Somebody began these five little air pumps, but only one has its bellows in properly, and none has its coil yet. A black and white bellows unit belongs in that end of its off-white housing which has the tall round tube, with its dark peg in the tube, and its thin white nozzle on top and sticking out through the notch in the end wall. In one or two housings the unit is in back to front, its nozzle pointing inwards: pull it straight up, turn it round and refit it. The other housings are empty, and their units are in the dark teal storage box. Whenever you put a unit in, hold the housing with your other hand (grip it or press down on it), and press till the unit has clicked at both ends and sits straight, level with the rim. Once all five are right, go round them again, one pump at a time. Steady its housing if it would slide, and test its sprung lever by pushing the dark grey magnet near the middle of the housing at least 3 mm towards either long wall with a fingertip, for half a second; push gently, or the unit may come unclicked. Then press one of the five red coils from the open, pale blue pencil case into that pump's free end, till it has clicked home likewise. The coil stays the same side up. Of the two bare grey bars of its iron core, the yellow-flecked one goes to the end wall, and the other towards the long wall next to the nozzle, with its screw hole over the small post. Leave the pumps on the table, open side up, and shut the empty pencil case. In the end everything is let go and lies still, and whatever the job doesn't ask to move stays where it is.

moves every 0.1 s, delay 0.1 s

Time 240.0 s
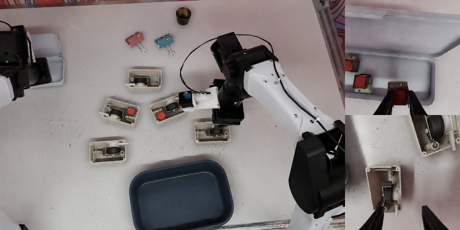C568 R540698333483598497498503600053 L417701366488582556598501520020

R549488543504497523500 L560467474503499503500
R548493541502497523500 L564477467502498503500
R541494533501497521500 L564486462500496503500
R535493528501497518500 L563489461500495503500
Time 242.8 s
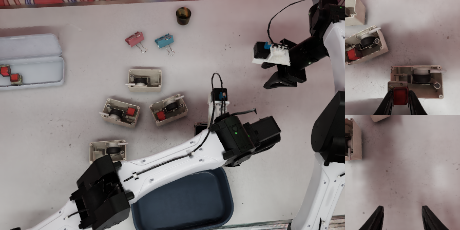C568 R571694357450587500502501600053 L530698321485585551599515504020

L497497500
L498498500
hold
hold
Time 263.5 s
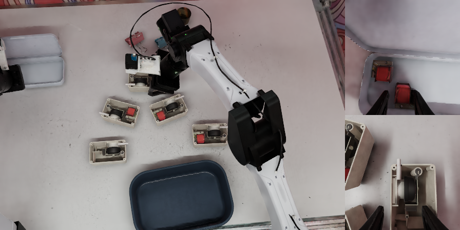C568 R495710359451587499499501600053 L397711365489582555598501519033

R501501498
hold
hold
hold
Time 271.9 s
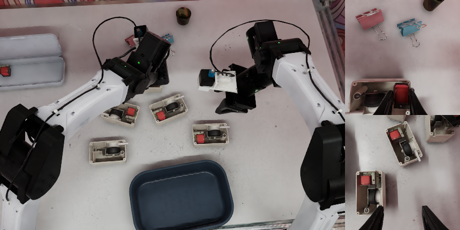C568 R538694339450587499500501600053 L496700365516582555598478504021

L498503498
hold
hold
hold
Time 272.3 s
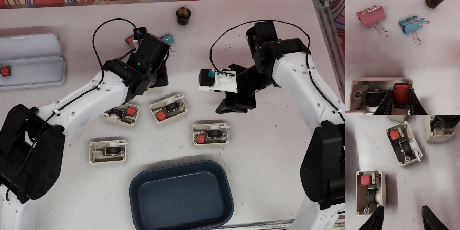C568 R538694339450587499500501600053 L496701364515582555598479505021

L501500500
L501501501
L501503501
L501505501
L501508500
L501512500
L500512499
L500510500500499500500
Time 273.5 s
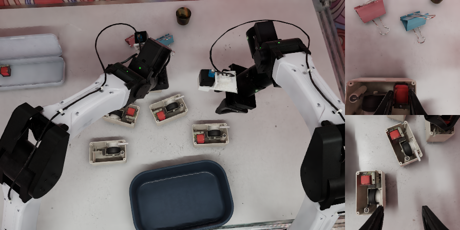C568 R538694339450587499500501600053 L496705364514583555598480505021

L500499501500499515500
L499500499499500516500
L498500498498501514500
L498501497498501511500
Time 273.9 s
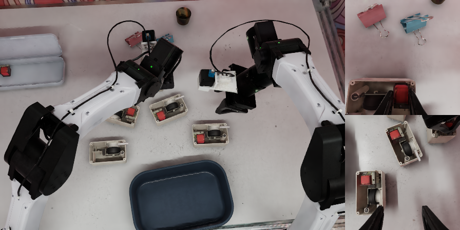C568 R538694339450587499500501600053 L497705365505583556599490506020

L497500497498501508500
L497500497498501506500
L497501497498501504500
L497501498498501503500
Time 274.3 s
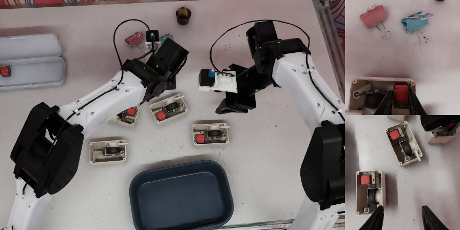C568 R538694339450587499500501600053 L498705365499583556600497507020

L497501498498501503500
L497501498498502503500
L498501498498501503500
L498501499
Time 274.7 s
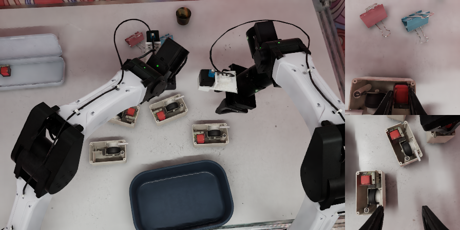C568 R538694339450587499500501600053 L497705364498583555600498506020

hold
hold
hold
hold
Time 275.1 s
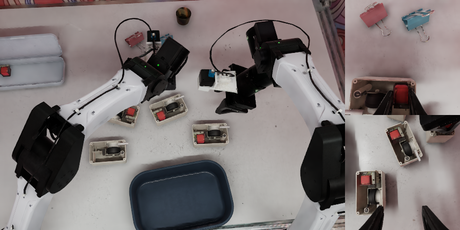C568 R538694339450587499500501600053 L497705364498584554600500505020

hold
L500501500
L500503501
L500507500
L500511498
L498520494497501501500
L495528490495501502500
L491538484491501504500
L488547478487501506500
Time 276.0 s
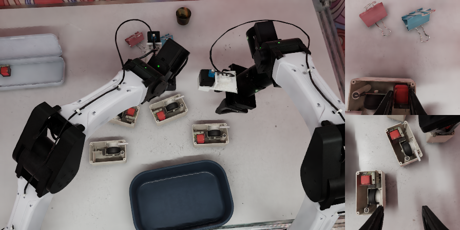C568 R538694339450587499500501600053 L497705364497584555600500505020

L485554472484502507500
L482564465480502509500
L479571461478502510500
L476578457475502511500
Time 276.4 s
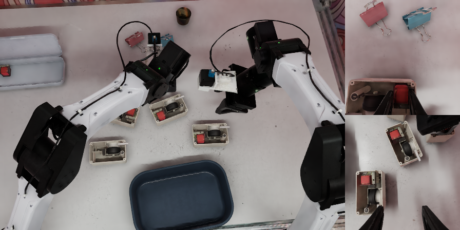C568 R538694339450587499500501600053 L497706364496583556600501506020

L474581455474502512500
L473583454473502512500
L473583454473502512500
L473582455473502512500
L474581455473502512500
L474581455473502512500
L473583454473502512500
L473583454473502512500
L473583454473502512500
L474581455473502512500
L475577458474502511500
L476573460476502510500
L480563465479501509500
L483553471482501507500
L488538479487501505500
L493524487491501502500
L497514492494501500500
L500505497497500499500
L502502498497501498500
L503499499498501498500
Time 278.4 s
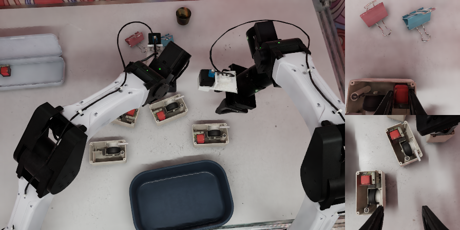C568 R538694339450587499500501600053 L497706364495583556600502505020

L503499499498501497514
L503500499498501497508
L503500500499501497500
L503500500499501497500
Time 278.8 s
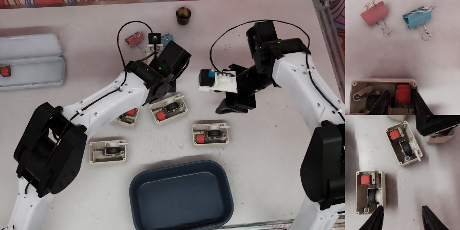C568 R538694339450587499500501600053 L497706364495583555600502505030

L503500500499501497500
L503500500499501497500
L503499500
L502496500
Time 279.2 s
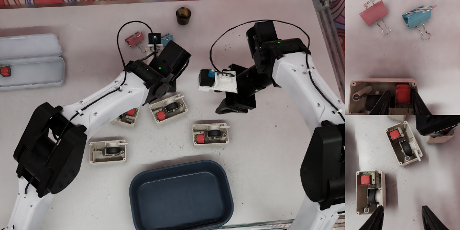C568 R538694339450587499500501600053 L497706364496584555600502505028

L502493500
L500483500
L499474500
L489464502502499499500
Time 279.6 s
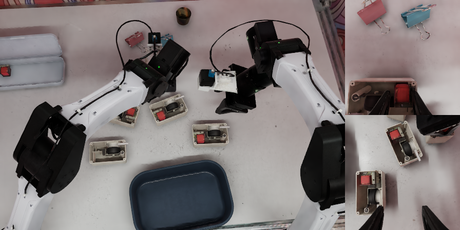C568 R538694339450587499500501600053 L497706363497585553600501504028

L479457504504498499500
L459457507506497499520
L443459509508496498520
L429470509508495499511
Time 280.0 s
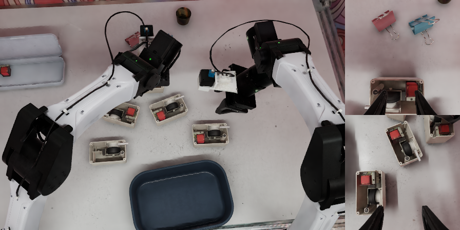C568 R538694339450587499500501600053 L490699364497584553600500506042

L425478511509495499500
L426483512510496499500
L428484513511496499500
L430485515512497499500
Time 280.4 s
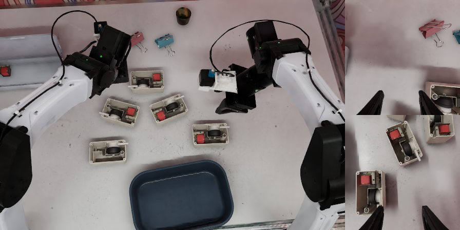C568 R538694339450587499500501600053 L463697364491583554599501514048

L431485517513497500500
R492501500501501499500 L434489517512498500500
R485501499 L437491517511498500500
R468502495501502497500 L442493517510500500500
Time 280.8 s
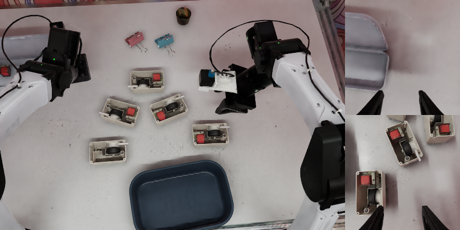C568 R538694339450587499500501600053 L441698366487581557598501521048

R453501492502502496500 L445494517510501500500
R439500487502502495500 L449496517509502500500
R431498485503503495500 L450499517508502501500
R429496485503505495500 L453503516506503501500
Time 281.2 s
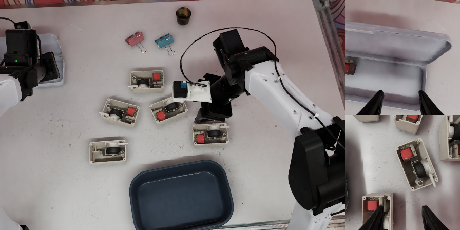C568 R522697333455589495495503600053 L417700369484578560597500525048

R429497486503505495500 L455510514504503501500
R429498489503506495500 L460511513503503501500
R426499493504506496500 L465505514504502501500
R426499492503506496500 L471497516505502502500
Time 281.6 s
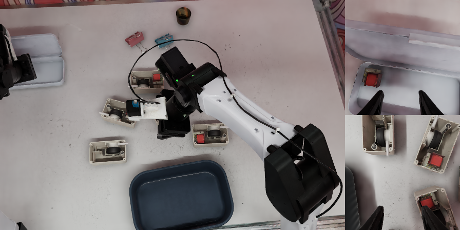C568 R498699323461592494492503600053 L401706370484579559596500527048

R425498491503505496500 L475493518506502502500
R432497491503505497500 L481492516505502502500
R440498489502504497500 L486494513505501501500
R458498491501504497500 L492494510504501501500
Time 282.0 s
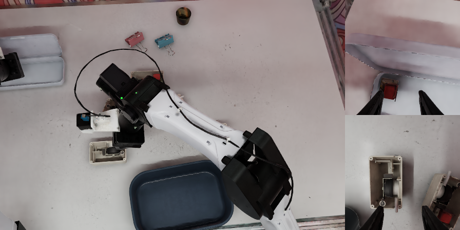C568 R474700317464593496491501600053 L393706372483578560597500526048

R470497495500504498500 L496494508504501501500
R486496499500504498500 L498493508504501501500
R493495502501503499500 L498493508504500501500
R498495505502503500500 L498492508504500501500
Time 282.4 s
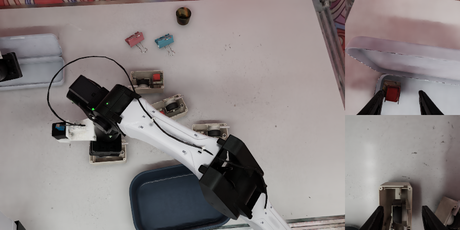C568 R464701312467594495491502600053 L392707372484578560597500525048

R497495505502503501500 L497492508504500501500
R496495506502502502500 L498493507504500501500
R496494505502502502500 L498495505503500501500
R495494505502502502500 L499498503
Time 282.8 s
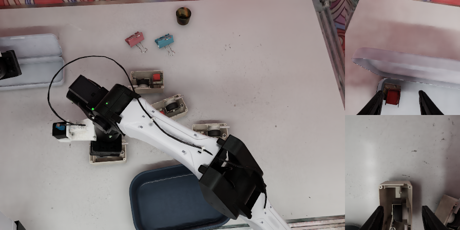C568 R465701312468595495492503600053 L392705374484577562597500525048

R496495504
R496496503
R498499502
R499499501
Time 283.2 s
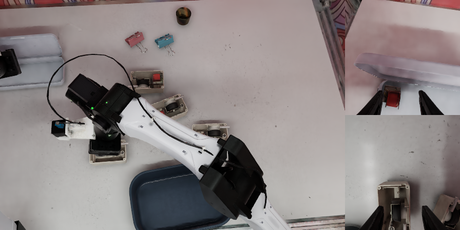C568 R464700313468595496494502600053 L392705375483576563597500525048

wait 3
R499502500501499500500 L499502499
R498504500501498501500 L499503499
R497511500501497501500 L498507499501500500500
R498517499500497501500 L498510498
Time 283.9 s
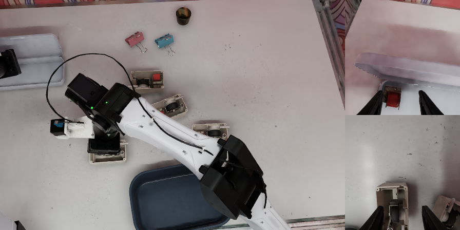C568 R463700314466594498494500600053 L392705375483576563597500525048

R501524497499497499500 L499514496
R503527496499497498500 L501518493
R503524496499497498500 L502518493498501499500
R504521496498497498500 L503515493497501499500
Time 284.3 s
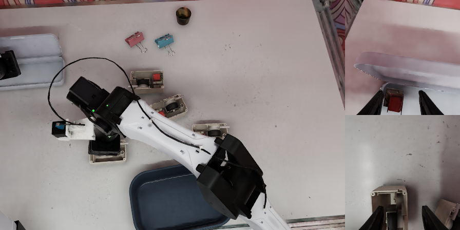C568 R463703314466594498494500600053 L391707375482574565597500526048

R503516496498498498500 L502511494
R503512496499498499500 L503508494
R503510495499498499500 L503507495
R504509495498498498500 L503507495
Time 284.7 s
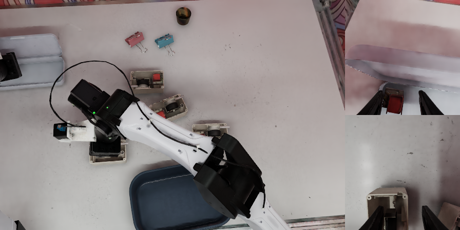C568 R463706314466594498493500600053 L391709375483575564597501525048

R503506496 L503507494
R503505497 L503507494
R503505497 L502507494
R503505497 L502505496
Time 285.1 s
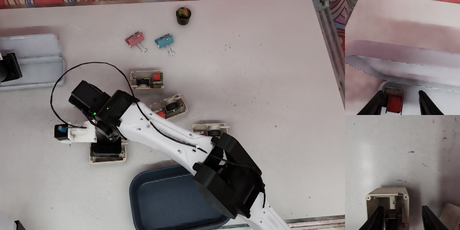C568 R463707314466594498492500600053 L391709374483575564597500525048

R502504497 L501503498
R501504497
R501502498
R500501498
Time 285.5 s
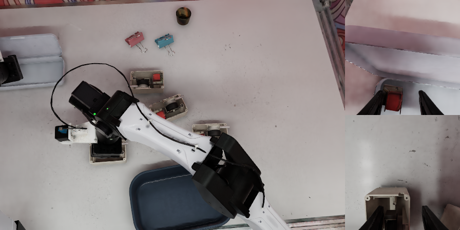C568 R463708314467594497491500600053 L391710374484576563597500525048

hold
hold
hold
hold
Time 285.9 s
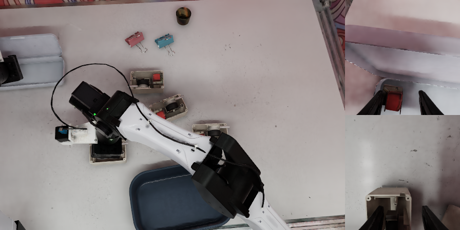C568 R463709313467594496491501600053 L391710373484576563597500525048

R500499498500500500492 L500500500500500500466
R501500496500500500492 L500500500500500500466
R501499497500500500476 L500500500500500500481
R500498498501500501480 L500501499500500500494
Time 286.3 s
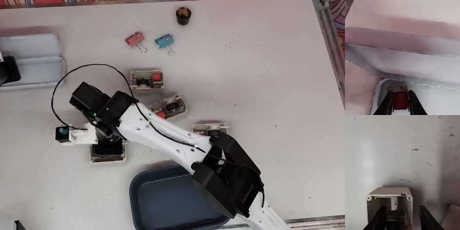C568 R464710313468595495491502600041 L391710374484576563597500525021

R498494501502500502490 L500500499500500500494
R498494501 L500500499500500500494
R499494500 L500500499500500500504
R499494500
